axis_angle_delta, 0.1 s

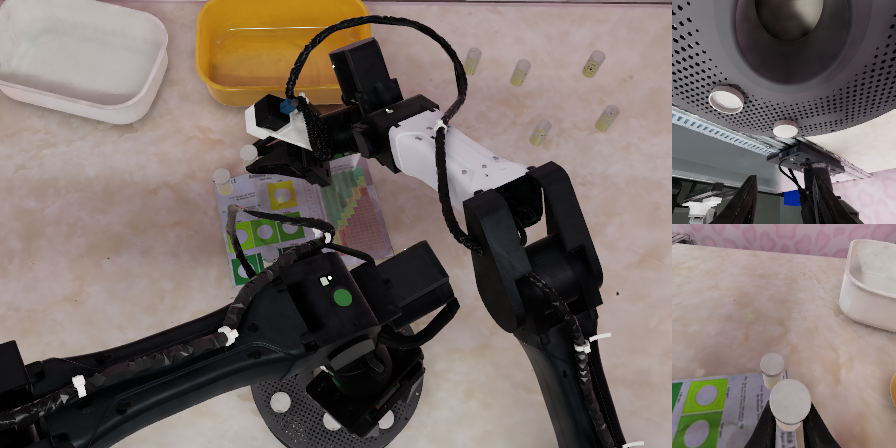R 452 77 56, -8 91 -41, 99 11 5, 19. L 124 -74 126, -30 -31 -90, 71 -70 1, 42. Camera 20 -6 877, 38 -2 -92, -1 -100 2

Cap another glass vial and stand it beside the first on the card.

right position: -1.0 0.3 -2.0; rotation: 0.01 0.81 0.59 2.7; gripper: 0.0
left position: 0.0 0.0 0.0; gripper: 4.2
